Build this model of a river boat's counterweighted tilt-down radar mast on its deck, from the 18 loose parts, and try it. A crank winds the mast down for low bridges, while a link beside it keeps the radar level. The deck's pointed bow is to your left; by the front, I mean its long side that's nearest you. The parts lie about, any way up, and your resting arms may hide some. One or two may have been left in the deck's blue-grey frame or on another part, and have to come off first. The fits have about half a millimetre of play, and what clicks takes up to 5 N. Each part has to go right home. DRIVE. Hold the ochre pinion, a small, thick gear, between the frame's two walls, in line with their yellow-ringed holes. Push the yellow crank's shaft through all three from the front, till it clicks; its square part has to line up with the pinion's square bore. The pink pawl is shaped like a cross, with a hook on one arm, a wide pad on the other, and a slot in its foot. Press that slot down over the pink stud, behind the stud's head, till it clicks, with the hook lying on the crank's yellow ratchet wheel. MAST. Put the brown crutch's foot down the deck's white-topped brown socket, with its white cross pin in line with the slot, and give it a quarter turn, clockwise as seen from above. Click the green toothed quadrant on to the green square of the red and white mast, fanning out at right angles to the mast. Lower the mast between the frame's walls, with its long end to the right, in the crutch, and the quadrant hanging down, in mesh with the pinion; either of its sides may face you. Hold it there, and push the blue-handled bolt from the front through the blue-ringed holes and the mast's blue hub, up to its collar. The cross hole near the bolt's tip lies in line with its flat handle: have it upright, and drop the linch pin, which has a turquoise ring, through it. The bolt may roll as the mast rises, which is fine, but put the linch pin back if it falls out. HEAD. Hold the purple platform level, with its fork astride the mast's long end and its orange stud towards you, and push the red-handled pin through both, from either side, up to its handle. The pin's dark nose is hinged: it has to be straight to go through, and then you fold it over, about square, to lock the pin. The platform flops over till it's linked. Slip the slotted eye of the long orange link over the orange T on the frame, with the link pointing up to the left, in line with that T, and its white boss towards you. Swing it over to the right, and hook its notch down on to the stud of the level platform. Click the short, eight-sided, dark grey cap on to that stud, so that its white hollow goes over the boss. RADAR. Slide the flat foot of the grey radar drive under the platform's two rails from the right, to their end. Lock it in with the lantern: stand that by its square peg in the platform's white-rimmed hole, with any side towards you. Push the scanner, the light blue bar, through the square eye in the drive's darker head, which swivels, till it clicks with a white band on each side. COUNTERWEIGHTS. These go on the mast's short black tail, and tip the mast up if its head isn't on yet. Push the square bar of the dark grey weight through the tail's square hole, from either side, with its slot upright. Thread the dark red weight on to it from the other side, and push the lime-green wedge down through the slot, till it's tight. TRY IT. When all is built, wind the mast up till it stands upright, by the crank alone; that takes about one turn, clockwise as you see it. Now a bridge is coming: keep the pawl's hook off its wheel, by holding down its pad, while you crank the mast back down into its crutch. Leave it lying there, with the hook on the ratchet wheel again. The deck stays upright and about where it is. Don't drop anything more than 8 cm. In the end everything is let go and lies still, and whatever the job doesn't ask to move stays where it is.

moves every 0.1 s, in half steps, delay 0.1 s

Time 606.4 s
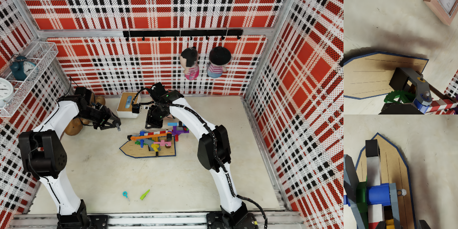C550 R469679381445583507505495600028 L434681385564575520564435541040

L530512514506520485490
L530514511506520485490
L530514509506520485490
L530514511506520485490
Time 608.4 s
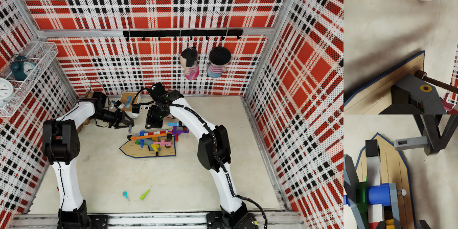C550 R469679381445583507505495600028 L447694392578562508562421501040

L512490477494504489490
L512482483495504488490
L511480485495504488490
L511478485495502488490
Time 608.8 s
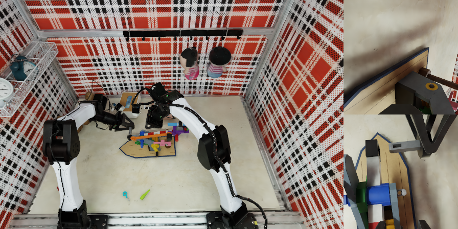C550 R469679381445583507505495600028 L448696391578562508562421501040

L511478485495502488490
L511480485495502488490
L510482487495502491490
L507486489496502493490
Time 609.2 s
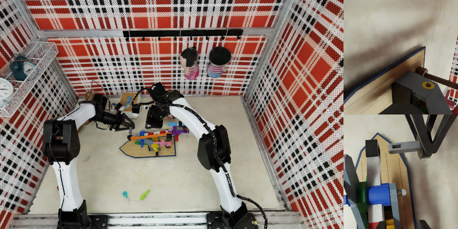C550 R469679381445583507505495600028 L448694391580559507559420501040

L504492492
L502496493
hold
hold
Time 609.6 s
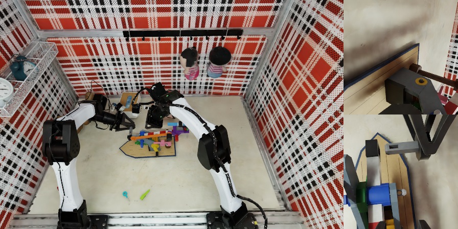C550 R469679381445583507505495600028 L449693390582557506557418502040

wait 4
L500502497
L500502497
L502502496
L500502497
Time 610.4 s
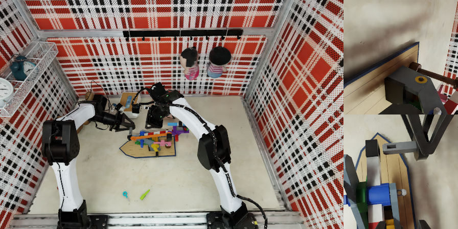C550 R469679381445583507505495600028 L449693389582557505557418502040

L500502497
L502500499
L500500500
L500500500
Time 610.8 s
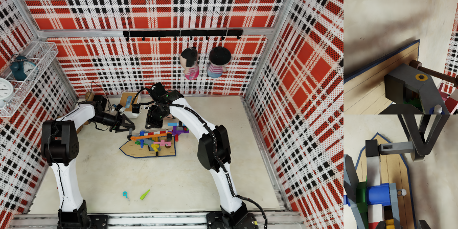C550 R469679381445583507505495600028 L449693388582557505557418503040

L500502500
L500502500
L500502500
hold
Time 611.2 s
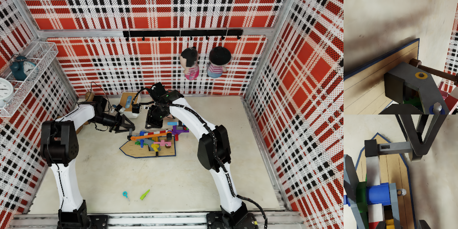C550 R469679381445583507505495600028 L449693387582557505557418503040

L500502500
L502502499
hold
L500502497
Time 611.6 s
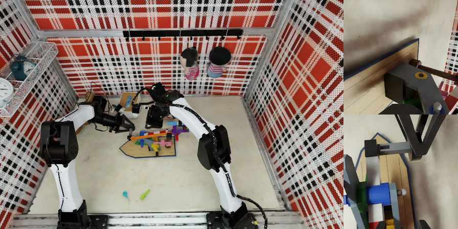C550 R469679381445583507505495600028 L449693387582557506557418502040

L499502496
L499504493
L500504490
L500504487
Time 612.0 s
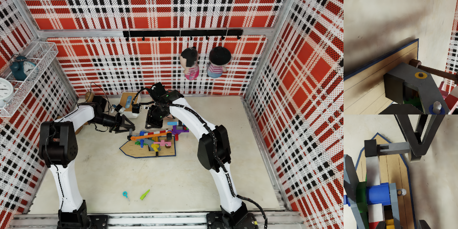C550 R469679381445583507505495600028 L449693386582557507557418500040

L500506484
L499506480494498502490
L499506477491498502490
L500500500500500500490
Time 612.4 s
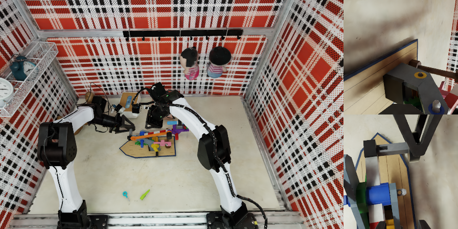C550 R469679381445583507505495600028 L450692385582557507557418498040

L500500500500500500490
L499498506
L499500506
L497502505499498498490
L494504505494496499490
L494504502494496499490
L497504500496496498490
L499504496
L501504494
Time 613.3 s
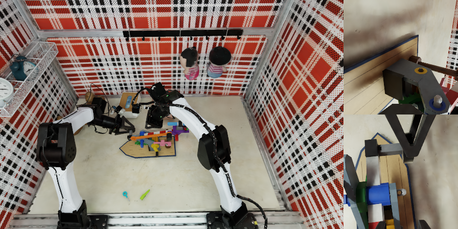C550 R469679381445583507505495600028 L450693383582557506557418500040

L499502496
L500500497
L500500497
L500502497
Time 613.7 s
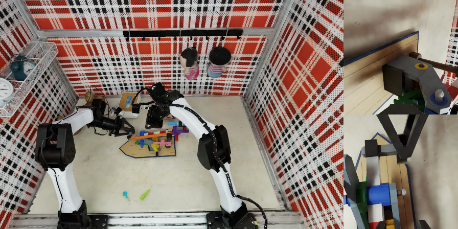C550 R469679381445583507505495600028 L450693382582556506556417501040

L499502498
L497502500
L497502500
L499502498
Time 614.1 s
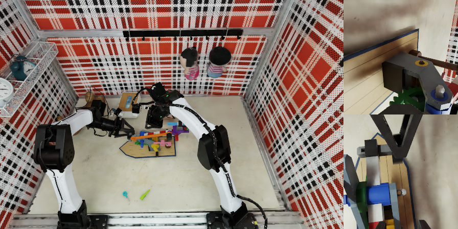C550 R469679381445583507505495600028 L450693380582556506556417501040

L499502496
L499502496
L499502496
L497502497
